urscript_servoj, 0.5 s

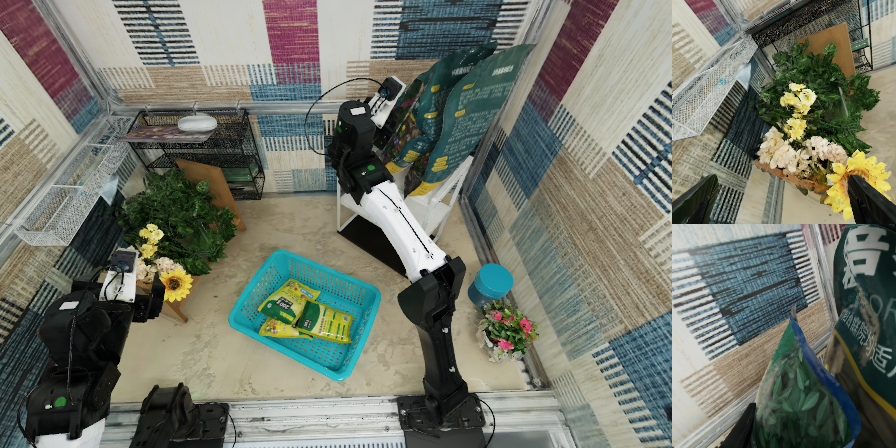R joints 29 120 137 0 69 7, 525 -199 516, 76 -64 8, -58 -73 -36, 34. L joints 3 27 54 -42 -12 26, 213 351 349, 92 26 -28, 10 -87 -48, 94. Camera -105 -58 893, 62 -1 -78, -3 -100 -1
servoj([0.5014, 2.1001, 2.3921, 0.0011, 1.1963, 0.1146]) # right
rq_move(162) # right
servoj([0.0594, 0.4789, 0.9345, -0.7307, -0.2115, 0.4536]) # left
rq_move(0) # left

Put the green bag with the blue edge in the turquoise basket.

servoj([0.5352, 2.1264, 2.3844, 0.5108, 1.1288, -0.3222]) # right
rq_move(255) # right
